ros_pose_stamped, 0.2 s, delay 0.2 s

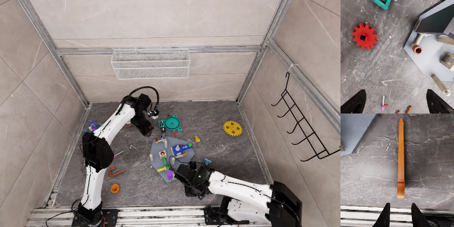R 102 -161 58, 11 1 -99, 5 -100 0, 30. L 403 97 136, 7 -7 -100, -74 -67 0, 82. Camera -104 -50 896, 64 0 -77, -2 -100 -1
right_pose: {position: {x: 0.1023, y: -0.1609, z: 0.0583}, orientation: {x: -0.998, y: -0.027, z: -0.055, w: 0.003}}
right_gripper: {position: 0.0304}
left_pose: {position: {x: 0.4035, y: 0.0967, z: 0.1363}, orientation: {x: 0.913, y: -0.405, z: 0.044, w: 0.019}}
left_gripper: {position: 0.0821}

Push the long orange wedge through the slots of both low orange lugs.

right_pose: {position: {x: 0.1067, y: -0.1601, z: 0.0574}, orientation: {x: -0.997, y: -0.023, z: -0.068, w: -0.002}}
right_gripper: {position: 0.0303}
left_pose: {position: {x: 0.4993, y: 0.1089, z: 0.0822}, orientation: {x: 0.976, y: -0.195, z: 0.097, w: 0.021}}
left_gripper: {position: 0.0829}
